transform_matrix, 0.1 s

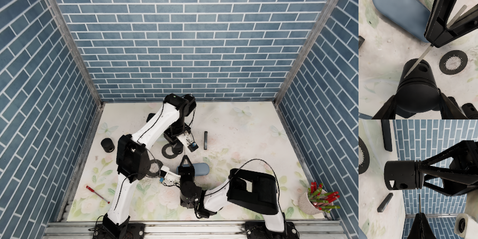R 262 32 149, 100 1 0, 0 1 100, 2. L 340 67 163, -2 1 -100, -64 77 2, 56. Camera -130 62 889, 64 0 -77, -1 -100 0
right matrix: -0.009 0.003 1.000 0.262 1.000 0.012 0.009 0.032 -0.012 1.000 -0.003 0.149; gripper: 0.002
left matrix: -0.771 -0.637 -0.016 0.340 -0.637 0.771 0.006 0.067 0.009 0.015 -1.000 0.163; gripper: 0.056

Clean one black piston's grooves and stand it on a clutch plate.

right matrix: -0.061 0.002 0.998 0.267 0.998 0.020 0.061 0.039 -0.020 1.000 -0.003 0.149; gripper: 0.000
left matrix: -0.770 -0.638 -0.016 0.340 -0.638 0.770 0.006 0.067 0.009 0.015 -1.000 0.163; gripper: 0.015
